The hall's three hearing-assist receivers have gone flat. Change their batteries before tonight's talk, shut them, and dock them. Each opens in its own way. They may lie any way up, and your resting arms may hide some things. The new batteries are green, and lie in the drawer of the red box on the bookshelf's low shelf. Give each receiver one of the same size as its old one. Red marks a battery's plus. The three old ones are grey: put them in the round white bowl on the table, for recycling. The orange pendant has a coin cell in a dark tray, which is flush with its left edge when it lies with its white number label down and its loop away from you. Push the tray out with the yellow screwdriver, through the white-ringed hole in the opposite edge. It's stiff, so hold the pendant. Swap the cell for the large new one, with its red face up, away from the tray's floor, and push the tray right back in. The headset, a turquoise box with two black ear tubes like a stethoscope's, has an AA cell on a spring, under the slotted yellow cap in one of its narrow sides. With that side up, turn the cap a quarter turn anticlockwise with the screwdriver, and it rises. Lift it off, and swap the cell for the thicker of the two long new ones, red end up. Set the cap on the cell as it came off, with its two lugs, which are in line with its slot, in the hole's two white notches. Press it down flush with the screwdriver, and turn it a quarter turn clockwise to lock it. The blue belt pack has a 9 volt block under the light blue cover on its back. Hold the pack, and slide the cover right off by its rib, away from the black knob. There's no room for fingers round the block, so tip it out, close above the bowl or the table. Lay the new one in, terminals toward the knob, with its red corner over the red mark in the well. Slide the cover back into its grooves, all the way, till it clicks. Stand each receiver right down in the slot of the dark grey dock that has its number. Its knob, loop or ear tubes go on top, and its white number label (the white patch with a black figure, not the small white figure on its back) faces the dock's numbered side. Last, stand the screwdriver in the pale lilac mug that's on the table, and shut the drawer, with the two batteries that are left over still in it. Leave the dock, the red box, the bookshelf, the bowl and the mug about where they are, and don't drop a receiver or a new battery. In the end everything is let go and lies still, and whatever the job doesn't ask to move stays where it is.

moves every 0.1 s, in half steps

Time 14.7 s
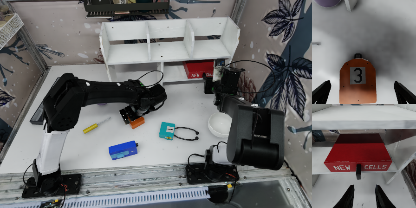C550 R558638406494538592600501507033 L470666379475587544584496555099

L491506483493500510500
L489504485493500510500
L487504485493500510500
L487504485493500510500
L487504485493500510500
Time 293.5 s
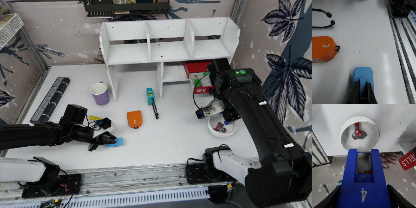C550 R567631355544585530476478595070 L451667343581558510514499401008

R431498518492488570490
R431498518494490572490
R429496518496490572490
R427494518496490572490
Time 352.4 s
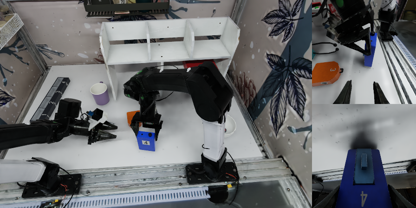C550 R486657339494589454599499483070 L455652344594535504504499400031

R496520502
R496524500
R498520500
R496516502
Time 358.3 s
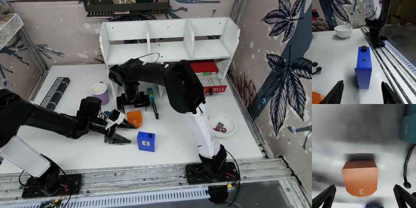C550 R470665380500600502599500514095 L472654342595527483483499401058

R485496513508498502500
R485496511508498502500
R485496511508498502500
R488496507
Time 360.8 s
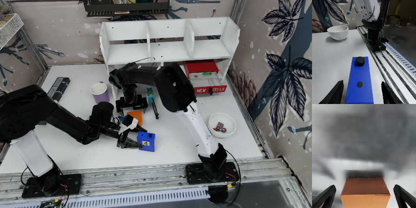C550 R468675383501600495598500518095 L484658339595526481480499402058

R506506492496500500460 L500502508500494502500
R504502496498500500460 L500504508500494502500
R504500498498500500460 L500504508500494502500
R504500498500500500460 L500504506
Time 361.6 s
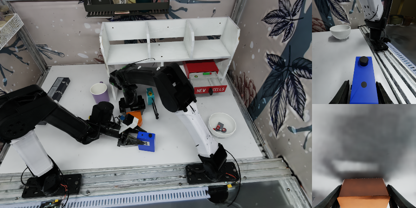C550 R468675383501600494598500518070 L484658340595527483483499401033

L498502498500500500461
L498502498500500500473
L498502498500500500473
L498502498500500500473
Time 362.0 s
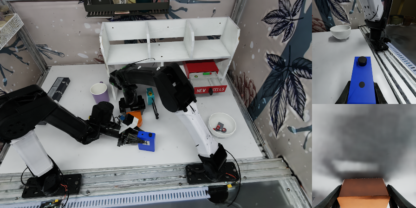C550 R468675383501600494598500518070 L484658340595527483483499401028

hold
hold
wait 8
L496480502
L494460504
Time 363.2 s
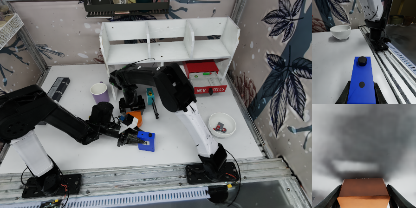C550 R468675383501600494598500518070 L483658340595527483483498401028

L467454514498488502490
L447448525502478498490
L442452533504474494490
L438458535504472494490
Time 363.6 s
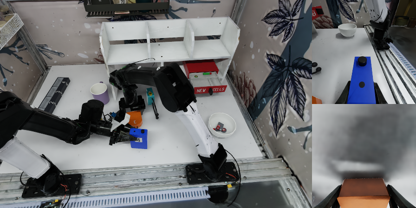C550 R468675383501600494598500518070 L476654342595529491492496400028

L434460536504470494490
L430458538506470494490
L428456540508468492490
L426458540508468492490
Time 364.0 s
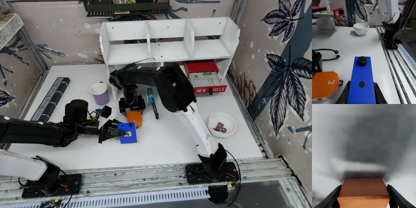C550 R468675383501600494598500518070 L463651347595529510512495401028

L428462536506470494490
L426464536506470494490
L426462536506472494490
L428466532504474496490
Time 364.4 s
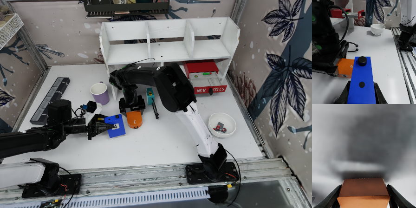C550 R468675383501600494598500518070 L451649354591529529531496405028

L430466530504478496490
L430468528506480496490
L432466528508480494490
R504486496 L432460532510480495490
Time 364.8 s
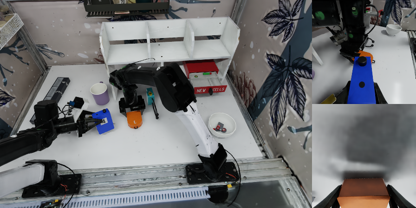C550 R468675383501600494598500518070 L437649360584531545550492414028

R506474496 L434456536514480495490
R506462494 L434454540514480497490
R511450489498502500490 L433448544516480499490
R513438485498502502490 L433444548518480499490
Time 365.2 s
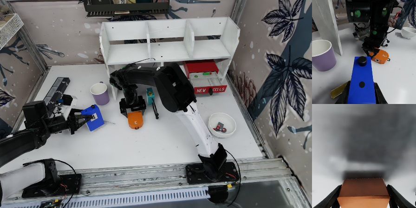C550 R469675381504600492598498518070 L423649366573531561566489426028

R509428486500502506490 L431442552520480499490
R511418481501504512490 L431444554520480501490
R514412473501506514490 L429440558520480501490
R516412469501508516490 L427434562524478503490
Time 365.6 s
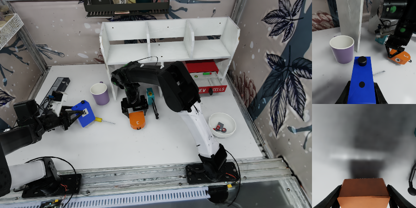C550 R472670377503599489598499518070 L412649372563533570577487437028

R516418471501510516490 L424434568524476505490
R518426471499510516490 L422438572524472507490
R518432473499510516490 L420440576522470507490
R519438477499510516490 L415442582522468509490
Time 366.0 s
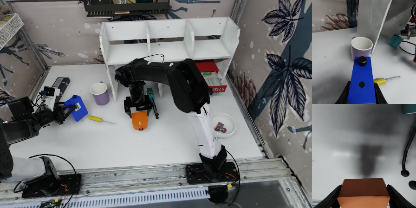C550 R477664372499599486599503515070 L402649379552533579585485449028

R523442479501510516490 L411440585524466509490
R523444481501510516490 L411440587523464511490
R525450487501510518490 L411440589523464511490
R525452491503510518490 L411438593525464513490
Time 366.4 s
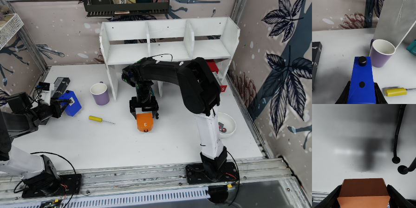C550 R483661368496598483599506511070 L391651389538535585592485465028

R526458493503510518490 L413436593525464513490
R526460493503508518490 L415434588525464513490
R522460493505506520490 L424432580525468513490
R518462497505504518490 L432430572525472513490
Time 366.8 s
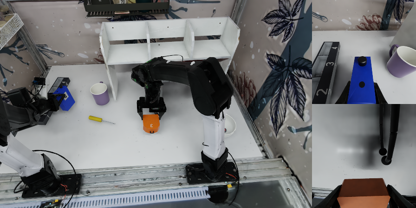C550 R490660365492598481599509506070 L381652398523537590597487481028

R510464499505502518490 L444430563525478513490
R506466500505500516490 L455430556525482511490
R506468500505500516490 L461430550525486511490
R506466500505500514490 L465430548525490511490
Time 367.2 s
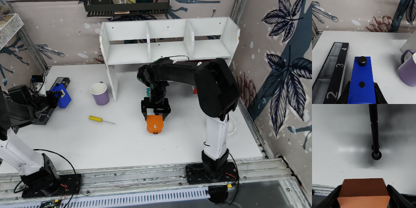C550 R493659364489597480599512504070 L376653402515538591599487489028

R504466502507502514490 L467428546525490511490
R504466502507500514490 L469428546525492513490
R504468500507500514490 L472428545525492513490
R504468502505500514490 L472428545525492513490
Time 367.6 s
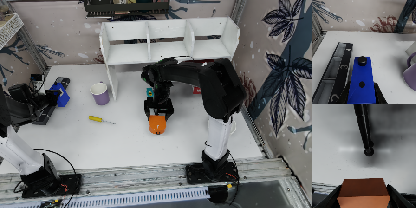C550 R496659363487597479599514503070 L373653404511538592599488493028

R498468504507500514490 L476428541525494511490
R494470506507500512490 L480426537525496511490
R490470505507500510490 L484424535525498511490
R488470505507500510490 L484424533527498512490
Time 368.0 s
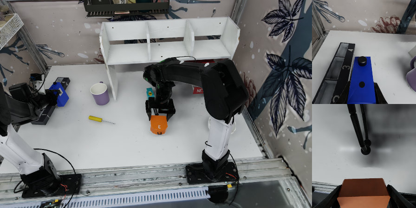C550 R497658363486597479599515502070 L372653405508538592599488496028

R488470505507500510490 L486424533527500512490
R488472505507500510490 L486426531525500511490
R490474507505500510490 L488434529523500511490
R492482508506500506490 L493450520518500509490
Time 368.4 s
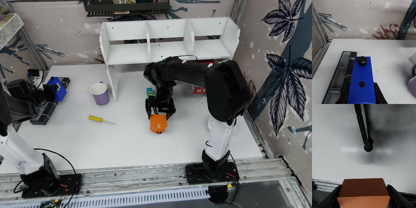C550 R497656362483597481598517503070 L370648408507532594599491496028

R492488508 L498472508512500507490
R494492508 L500488500
R496494506 L500494498
R498498504
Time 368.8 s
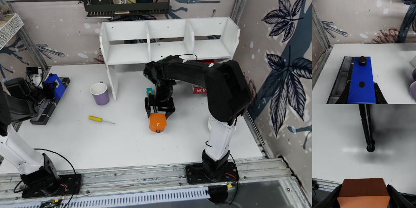C550 R496655363482597482598519503070 L370644410506528596600494495028

hold
hold
hold
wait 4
L500504496
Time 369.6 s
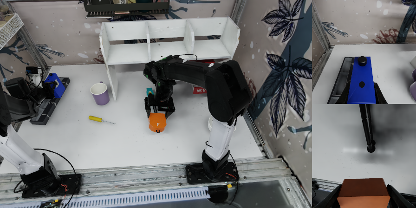C550 R496655363482597482598519503070 L370644410506527596600494495028

L500506498
L502506498
L500506498
L500506498
L500504498
hold
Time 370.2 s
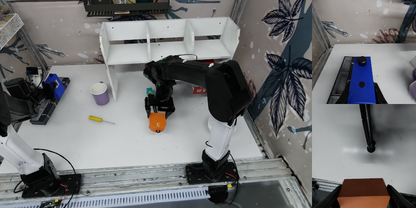C550 R496655363482597483598519503070 L370644410506528596600494495028

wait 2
L488504527498500498490
L477508555498502496490
L468510580498502494490
L463514592498502492490
L465516590499502490490
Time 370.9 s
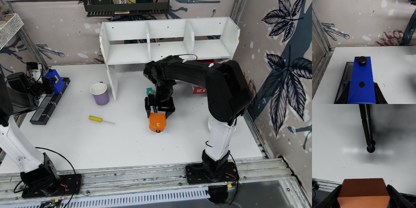C550 R496655364482597483598519503070 L365645420506527596600494495028

L467516588497504488490
L467518588497504488490
L469520586497506488490
L481520559497504488490
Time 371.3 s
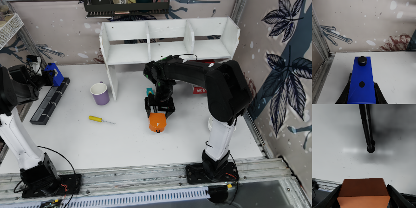C550 R496655364482597483598519503070 L359645434507526596600492495028

L484526539495504490490
L483530525495504490490
L479530525496504492490
L477530521496502492490
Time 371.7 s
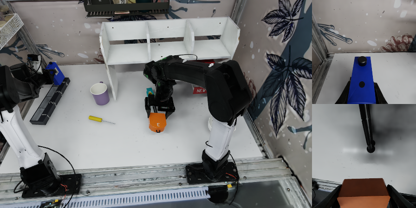C550 R496655364482597483598519503070 L358647438509527596599490494028

L475530515496502494490
L477526513498502494490
L479526511498502494490
L481524509
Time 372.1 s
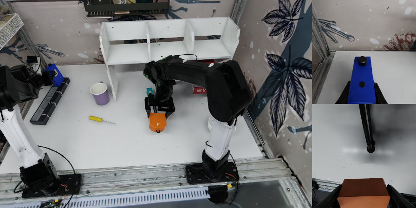C550 R496655364482597483598519503070 L355651438509528596599489494028

L481522509
L481522511
L479524511500502498490
L477524509
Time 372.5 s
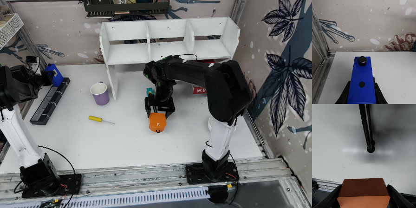C550 R496655364482597483598519503070 L354651439509527596599488494028

L485528509498502502490
L492530508498502504490
L494532508498502506490
L498536508498502508490
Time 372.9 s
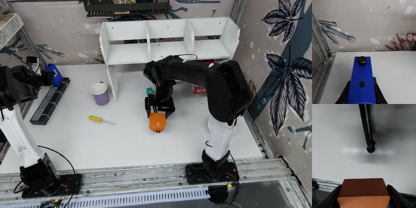C550 R496655364482597483598519503070 L354651439509527596599490493028

L500538506497500510490
L502542506497500510490
L500542504498498508490
L502538504
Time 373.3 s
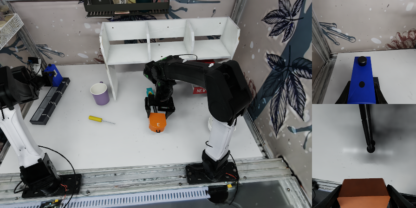C550 R496655364482597483598519503070 L353652440508526596600496493028

L500536502
L498534502
L498534502
L500532502
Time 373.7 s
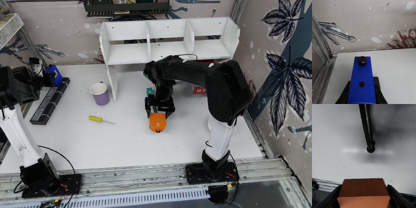C550 R496655364482597483598519503070 L354653440508526596600497493028

L500528500
L498516500
L500506498
hold
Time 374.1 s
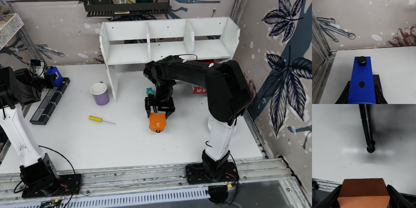C550 R496655364482597483598519503070 L354656440508527596600496493028

hold
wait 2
L500508500
L502512498498500502490
L504516498
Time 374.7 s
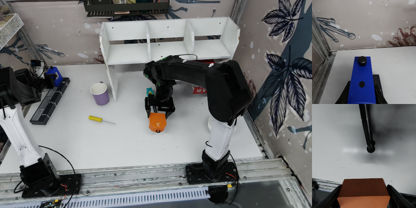C550 R496655364482597483598519503070 L354656440507527596600497493028

L504518498498500504490
L502518498
L502518498
L502516498496500500527
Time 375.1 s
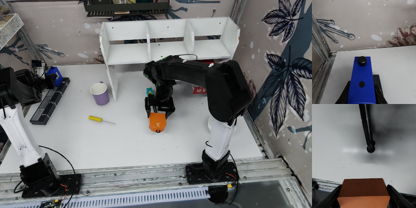C550 R496655364482597483598519503070 L354656440507526596600499493029

L500516498496500500527
L502518498496500500524
L502524496492500498500
L502526496490500495500
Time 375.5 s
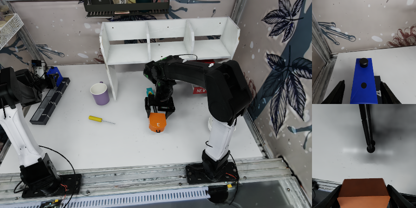C550 R496655364482597483598519503070 L354656440507525597600501493054

L502522496492500496500
L502518496492500496500
L498508472494500496500
L493496448
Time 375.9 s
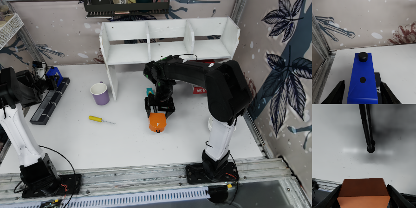C550 R496655364482597483598519503070 L354660438507529596600498493054

L492484429
L486448425506500502500
L499422450516504509500
L519422473521510513500
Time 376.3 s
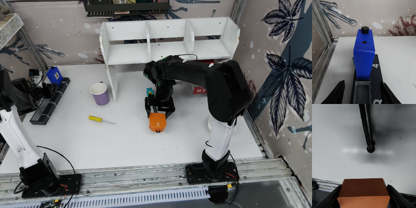C550 R496655364482597483598519503070 L353663427506534594600495496054

L549432477525518519500
L568440468527524523500
L578434464529526528500
L582420468532528530500
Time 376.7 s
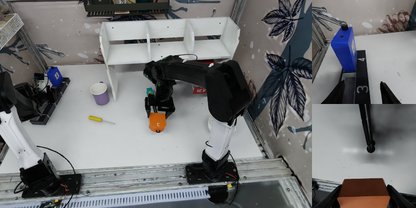C550 R496655364482597483598519503070 L363662420511530595599503487054

L580414468536528532500
L576418468536526532500
L578424466536528532500
L580426464536528532500
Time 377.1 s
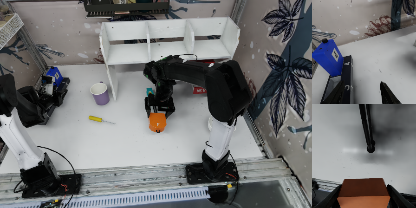C550 R496655364482597483598519503070 L373658415518524595596515478054

L578428464534526530500
L580428462536526532500
L580428460536526532500
L576432462534526530500
